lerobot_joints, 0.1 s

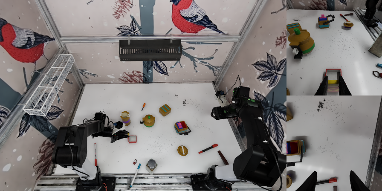R joints -18 81 76 -62 -11 -26, 312 -375 189, 41 7 -91, 17 -99 0, 53. L joints 1 94 40 -32 69 85, 243 148 83, 2 -93 -37, -100 -3 1, 18. Camera -119 49 883, 64 0 -77, -1 -100 -1
{"right_j1.pos": -18.5, "right_j2.pos": 80.9, "right_j3.pos": 75.6, "right_j4.pos": -62.0, "right_j5.pos": -10.8, "right_j6.pos": -26.1, "right_grip.pos": 58, "left_j1.pos": 1.1, "left_j2.pos": 93.8, "left_j3.pos": 40.5, "left_j4.pos": -31.9, "left_j5.pos": 69.0, "left_j6.pos": 84.9, "left_grip.pos": 20}

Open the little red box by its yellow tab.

{"right_j1.pos": -18.5, "right_j2.pos": 80.9, "right_j3.pos": 75.6, "right_j4.pos": -62.0, "right_j5.pos": -10.8, "right_j6.pos": -26.1, "right_grip.pos": 57, "left_j1.pos": 1.3, "left_j2.pos": 94.0, "left_j3.pos": 40.2, "left_j4.pos": -30.9, "left_j5.pos": 70.5, "left_j6.pos": 85.0, "left_grip.pos": 18}
